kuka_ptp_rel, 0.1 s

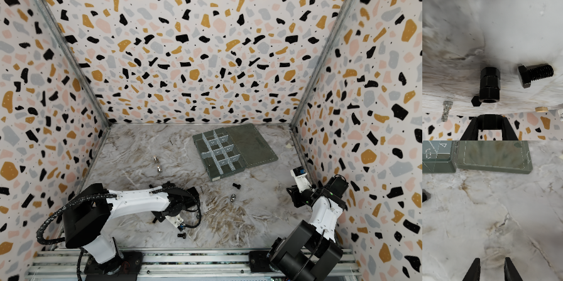R joints -45 66 38 -38 -40 -56, 246 -397 123, 68 24 -69, 34 -94 0, 25. L joints -58 97 56 -60 -33 71, 201 150 66, 38 41 -83, -74 67 0, 23. Camera -131 -47 883, 65 -2 -76, -1 -100 1

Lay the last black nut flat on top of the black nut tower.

R: GRIP(24.7)
L: PTP_REL {A1 0.11, A2 0.27, A3 -0.30, A4 0.65, A5 -0.02, A6 0.12}
L: GRIP(0.0)
